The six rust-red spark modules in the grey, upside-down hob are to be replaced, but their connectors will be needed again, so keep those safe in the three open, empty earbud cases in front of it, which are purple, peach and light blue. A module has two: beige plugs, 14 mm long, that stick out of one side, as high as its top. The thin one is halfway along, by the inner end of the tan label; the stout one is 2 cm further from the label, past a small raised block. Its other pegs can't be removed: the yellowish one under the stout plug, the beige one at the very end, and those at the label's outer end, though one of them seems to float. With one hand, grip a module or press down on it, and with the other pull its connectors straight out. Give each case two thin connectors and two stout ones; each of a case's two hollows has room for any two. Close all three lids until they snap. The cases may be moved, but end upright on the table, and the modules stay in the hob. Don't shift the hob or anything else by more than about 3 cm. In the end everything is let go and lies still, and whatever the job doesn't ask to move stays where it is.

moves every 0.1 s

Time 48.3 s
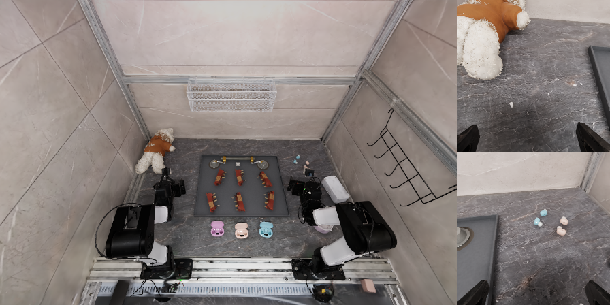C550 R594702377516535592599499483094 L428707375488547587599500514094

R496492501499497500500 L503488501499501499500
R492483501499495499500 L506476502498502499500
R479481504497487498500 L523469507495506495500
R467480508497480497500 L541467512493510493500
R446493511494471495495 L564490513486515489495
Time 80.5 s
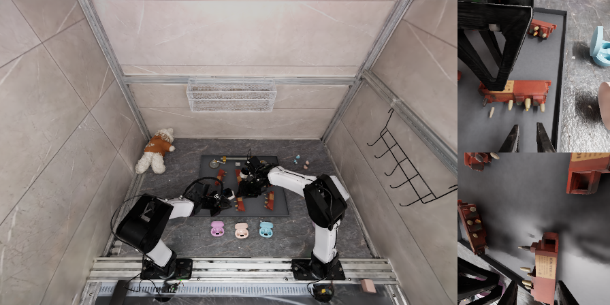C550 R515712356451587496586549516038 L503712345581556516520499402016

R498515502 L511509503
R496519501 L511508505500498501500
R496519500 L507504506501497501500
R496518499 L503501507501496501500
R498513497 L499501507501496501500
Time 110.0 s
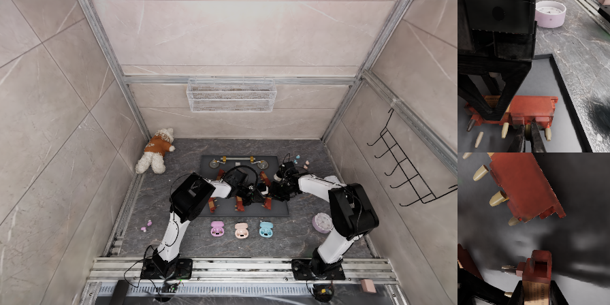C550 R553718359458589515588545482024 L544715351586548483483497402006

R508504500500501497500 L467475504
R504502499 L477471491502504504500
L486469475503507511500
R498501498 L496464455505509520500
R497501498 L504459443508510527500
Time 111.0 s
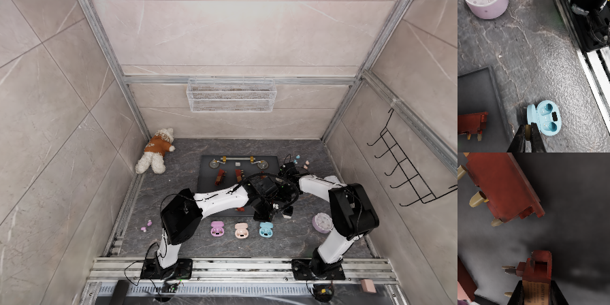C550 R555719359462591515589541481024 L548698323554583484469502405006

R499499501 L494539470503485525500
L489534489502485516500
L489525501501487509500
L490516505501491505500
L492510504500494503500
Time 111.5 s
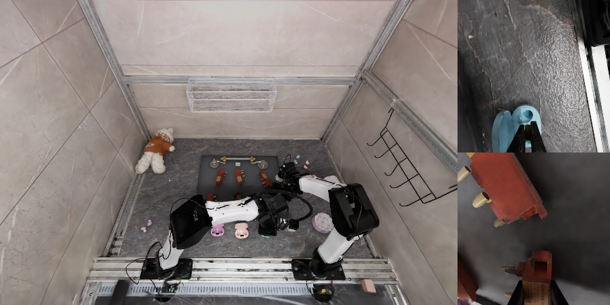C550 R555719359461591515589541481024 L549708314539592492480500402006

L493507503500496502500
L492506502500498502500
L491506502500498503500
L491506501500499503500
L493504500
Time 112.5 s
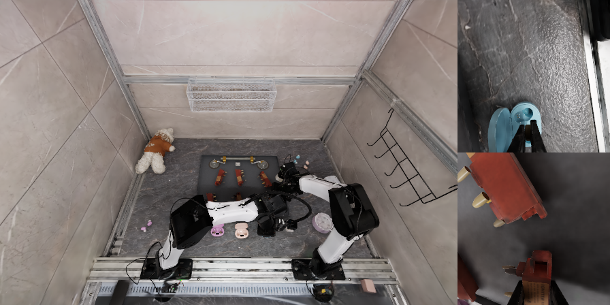C550 R555719359461591515589541481024 L547711314537593493482499402006

L499498500
L500498500
L500498501
L500498501
L501498501
L501498501
L501498501
L501498501
L501498501
L501498501
L501498500
L501498500
L501498500
L501503501
L501507501
L501515502
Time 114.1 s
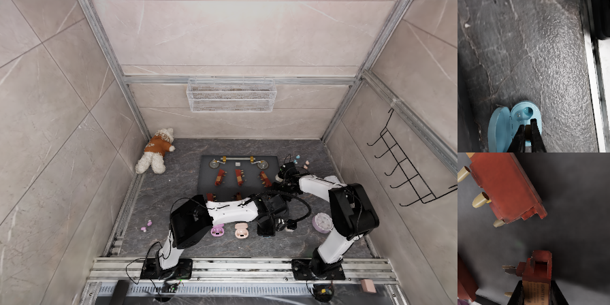C550 R555719359461591515589541481024 L547711314536593493482499402006

L501523502
L501524502
L502524501
L502520501
L501518500
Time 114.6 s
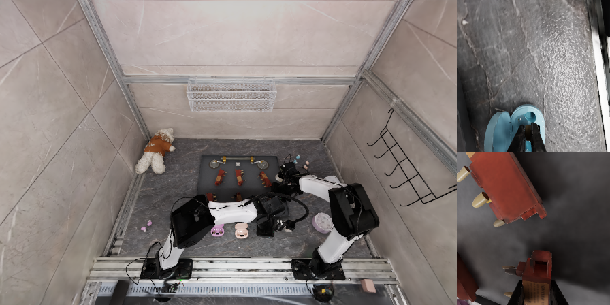C550 R555719359461591515589541481024 L547714315538592493482500402006

L500516500
L500516499
L499516499
L498514499
L498508499
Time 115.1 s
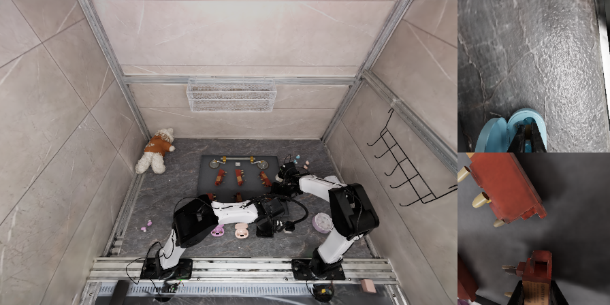C550 R555719359461591515589541481024 L547718315537593493482499402006

hold
hold
hold
hold
hold
L500499499500499500514
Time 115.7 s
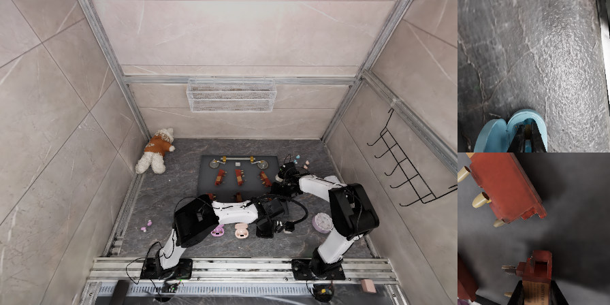C550 R555719359461591515589541481024 L547718315537593493482500402007

L500498499500499500505
L501496500
L502493500500500499495
L505475502501500497500
L507457503502499495500
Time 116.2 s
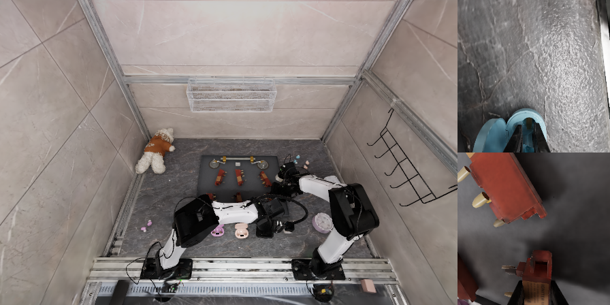C550 R555719359461591515589541481024 L547718315536593493482499402011

L506446509501500491500
L504439516500500486500
L496444534497500479500
L491454550495501473500
L489478562494502468508
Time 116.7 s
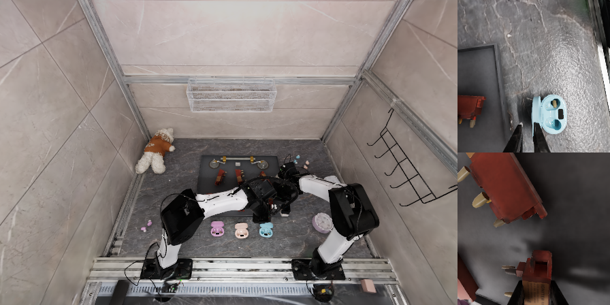C550 R555719359461591515589541481024 L544704329553585492487499401012

L490499565494504465508
L498504559496507464507
L506505553498509464500
L513504540499509467500
L515501529500509469500
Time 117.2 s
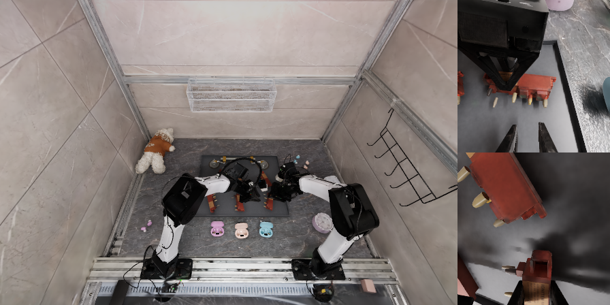C550 R555719359461591515589541481024 L538712354579561488488495401020

L519496515501508476500
L520493506502507482500
L517489500502505488500
L513487500501504492500
L510489498500503495500
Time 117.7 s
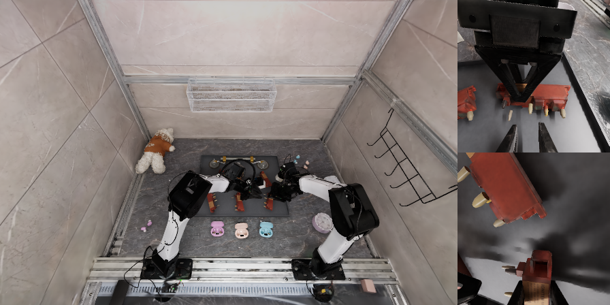C550 R555719359461591515589541481024 L541713358586548485484498401020

L508492498500502496500
L508492498500502496500
L508493498500502497500
L507494497499502498500
L505496498
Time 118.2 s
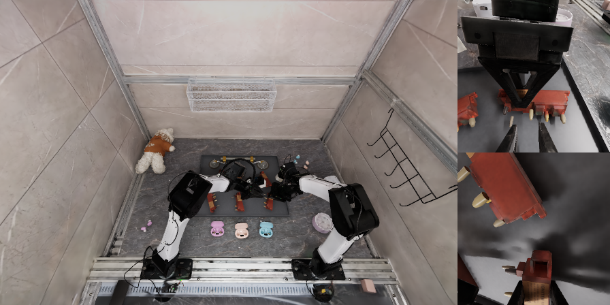C550 R555719359461591515589541481024 L543711358587546484483499401020

L503498498
L501501498
L500502499
hold
hold
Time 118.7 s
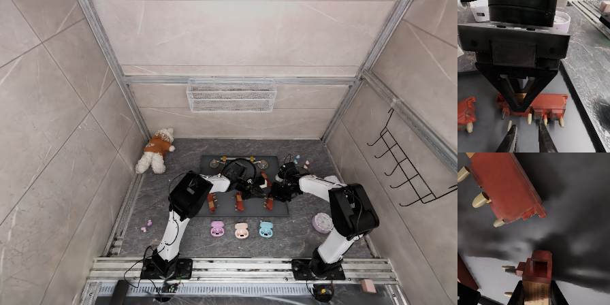C550 R555719359461591515589541481024 L544711357587545483482498402020

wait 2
L501506500
L502511499500501500500
L507515499
L511517498
L514511499
L514507500503500498500
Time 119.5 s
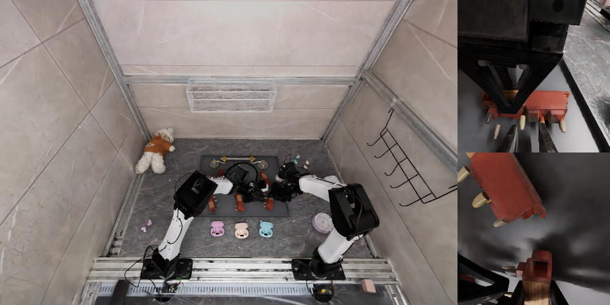C550 R555719359461591515589541481024 L546718355586546480480495402020

L510501503503500498500
L506498506503499499500
L502498506503498499500
L501498505503498499500
L500500504
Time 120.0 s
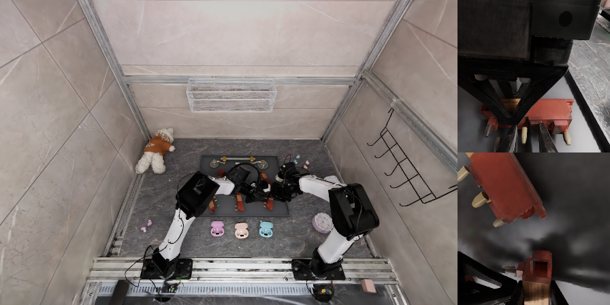C550 R555719359461591515589541481024 L548717355587545480479497402020

L499501504
L499502503
L498502502
L498503501
L498503500
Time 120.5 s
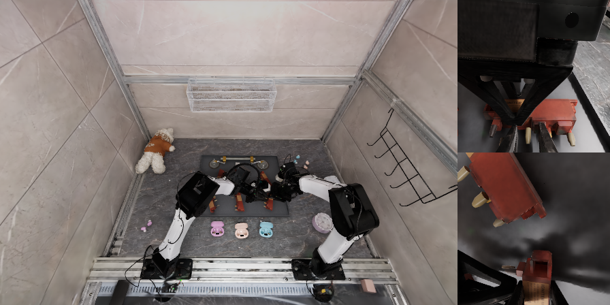C550 R555719359461591515589541481024 L549717356588545482480499402020

hold
hold
hold
hold
L500499500499500500495
L500499500499500500495
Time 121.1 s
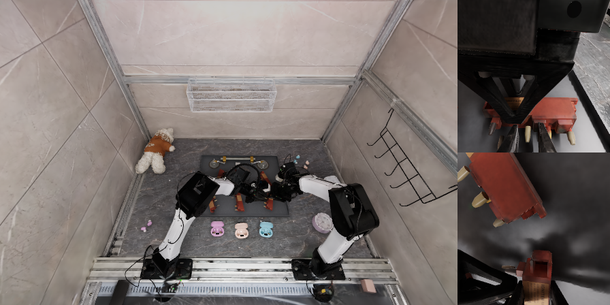C550 R555719359461591515589541481024 L548718356587545482481499402017

L500499500500500500491
L500499500500501500492
L500499500500501500493
L500499500500500500495
L497491501500500500495
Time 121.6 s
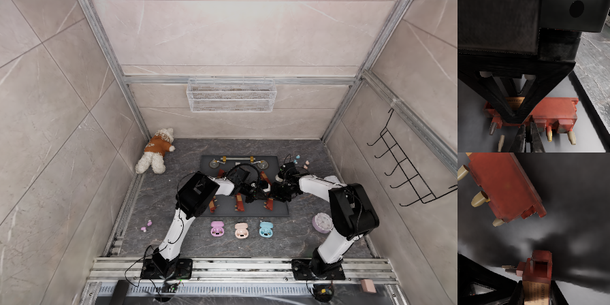C550 R555719359461591515589541481024 L548718356587545482481499402004

L494483501
L487478502
L481474502
L476473504501501499505
R503502502 L472474505
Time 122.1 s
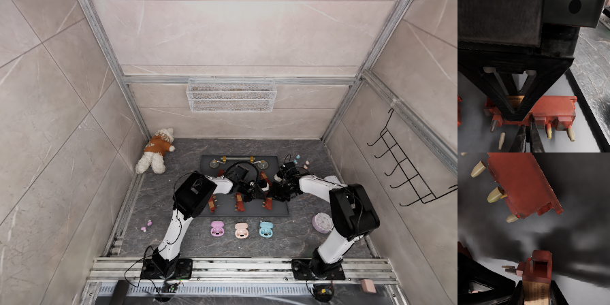C550 R553718359458589515588544483024 L545716357586547482482497402004

R506505501500502496500 L470475505
R504504500499501497500 L472475503501502497500
R499502498 L482470488502503501500
R497501497 L489464475502504504500
R496501497 L498455456504503512500
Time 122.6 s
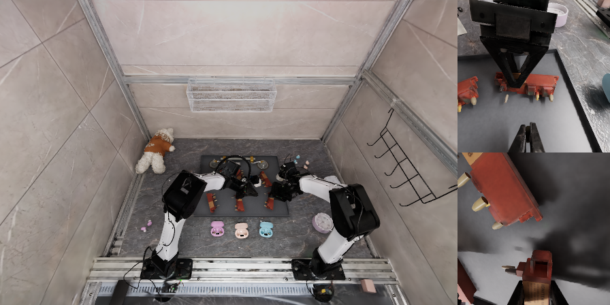C550 R556719360463591516590540481024 L536708356585550483483496402004

R496501498 L506453442506502519500
R496501498 L514464426507502527500
R496500499 L515479420506499533500
R496501499 L512511429505496537500
R497501499 L510532442506493538500
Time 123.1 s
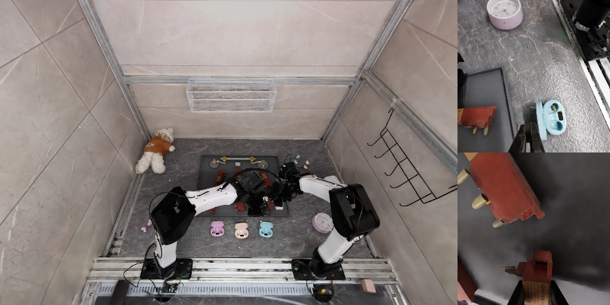C550 R556719359462591515590540481024 L545697325564575482474499403004

L505539462507491534500
L503541478507491531500
L498534493506491523500
L496523502505492515500
L494510506504494508500
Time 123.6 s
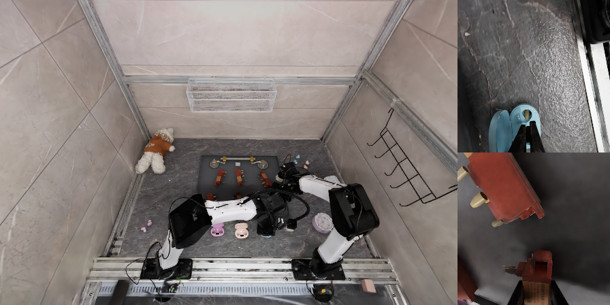C550 R555719359462591515589541481024 L547710314539591490480498402004

L497503506503496504500
L500500505502498502500
L501499504
L501499503
L501499503
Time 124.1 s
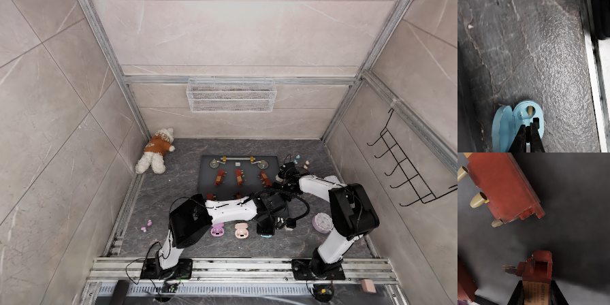C550 R555719359462591515589541481024 L547710315538592492482499402004

L501500503
hold
hold
hold
hold
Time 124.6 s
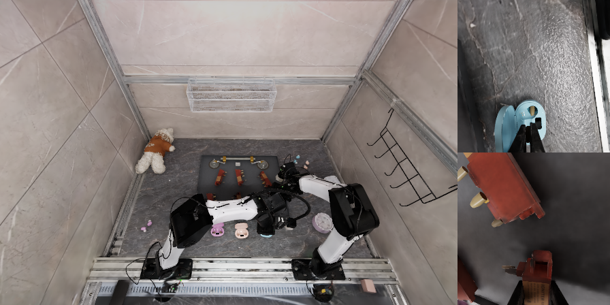C550 R555719359462591515589541481024 L547710316537593493482499402004

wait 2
L501504500
L501509500
L501517500
L501524499
L499525499
L498523498
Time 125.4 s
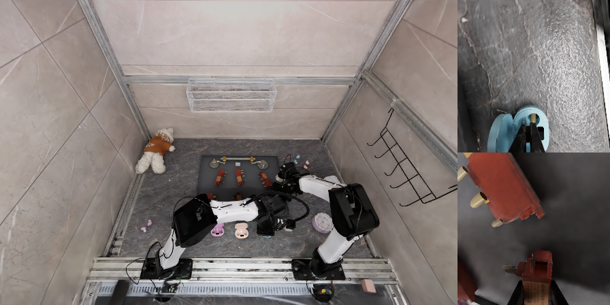C550 R555719359462591515589541481024 L547716316536593493482499402004

L499515499
L500508499
L499505499
L498506498
L497506498
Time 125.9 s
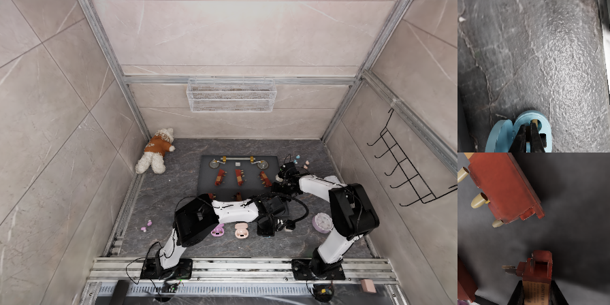C550 R555719359462591515589541481024 L548717316538592493482500402004

L497506498
L497505498
L498503499
hold
hold
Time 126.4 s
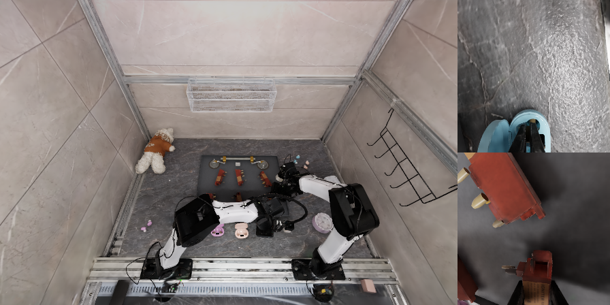C550 R555719359462591515589541481024 L547719316537593493482499402004

hold
hold
R501499500500500500515 L500499499500500500514
R500499500500500500515 L500499499500500500506
R500493502501500501510 L501495500
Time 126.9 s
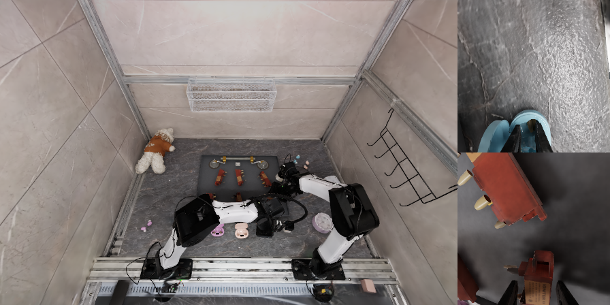C550 R555719360461591516589541481037 L547719316537593493482499402012

R500489502502500501500 L502491500500500499500
R504473503503500501500 L504472502501500497500
R506457502504500501500 L507453504502500495500
R508458504501496501500 L503445514502497492500
R509466506498493501500 L498440523502494488500
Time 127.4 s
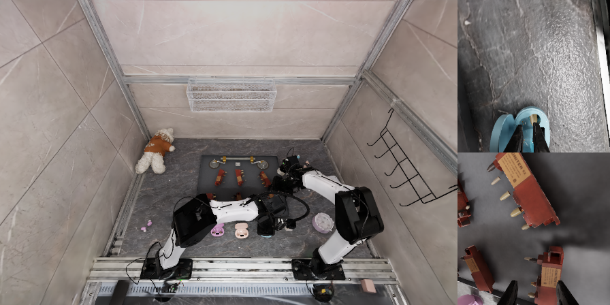C550 R556708364460589520589543483037 L548713317539592494483500402010

R504482518493481501500 L489444542502489483500
R499495528490472501500 L485450560501484480500
R492508539490463502500 L484464573500481477500
R489514539491459504500 L489471577501481475500
R490517528493461505500 L495488577502481472506
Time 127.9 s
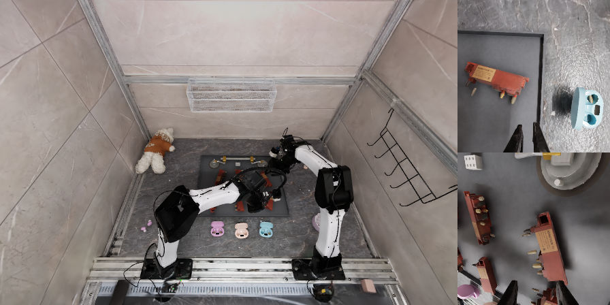C550 R554705385455589506589544507037 L540703340554584505505502400010

R491518517495465505500 L499500577504480470506
R496516497494474504500 L505505574505481471500
R499513489493482503500 L509508572506481473500
R501509483493489503500 L514505561506485477500
R502505485494493502500 L516501550506488481500
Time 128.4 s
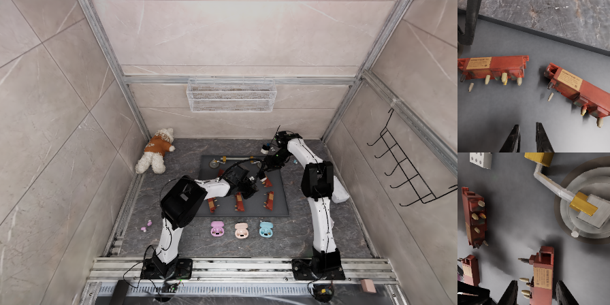C550 R551711394453588492582547533037 L537713368570567526535499406015

R502503487495496502500 L516496535506494485500
R502503489495497502500 L516492525505497489500
R502503490495498502500 L514485519505499491500
R502503490495498502500 L512480516505500492500
R502504492495499501500 L509481513505500494500
